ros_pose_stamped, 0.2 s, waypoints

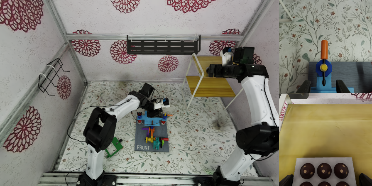R 503 -345 350, 78 1 -63, 0 -100 -1, 92. L 347 -41 142, -2 -71 -70, -100 3 0, 33. Camera -74 76 833, 65 2 -76, 2 -100 -1
right_pose: {position: {x: 0.5028, y: -0.3451, z: 0.3499}, orientation: {x: -0.903, y: 0.000, z: -0.430, w: 0.003}}
right_gripper: {position: 0.0918}
left_pose: {position: {x: 0.3467, y: -0.0407, z: 0.1422}, orientation: {x: 0.641, y: -0.663, z: 0.271, w: 0.277}}
left_gripper: {position: 0.0334}

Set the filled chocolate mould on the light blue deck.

right_pose: {position: {x: 0.5018, y: -0.3441, z: 0.3518}, orientation: {x: -0.902, y: -0.002, z: -0.432, w: 0.007}}
right_gripper: {position: 0.0919}
left_pose: {position: {x: 0.3467, y: -0.0407, z: 0.1423}, orientation: {x: 0.640, y: -0.664, z: 0.271, w: 0.276}}
left_gripper: {position: 0.0321}
